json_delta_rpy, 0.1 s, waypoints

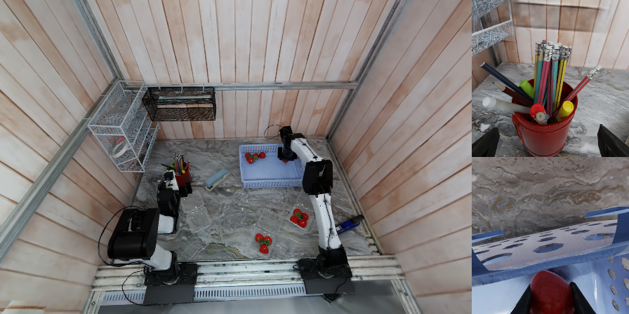R 564 -260 23, 28 -13 -95, -19 -98 8, 34. L 377 316 130, 98 6 -17, 7 -100 4, 94. Camera -125 51 900, 63 -2 -78, -3 -100 -1

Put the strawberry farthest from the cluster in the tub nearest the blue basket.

{"right": {"position": {"x": 0.7, "y": 0.9, "z": 5.7}, "rotation": {"roll": 0.0, "pitch": -0.1, "yaw": 0.3}, "grip": 0.33}, "left": {"position": {"x": 0.1, "y": 0.0, "z": 0.2}}}
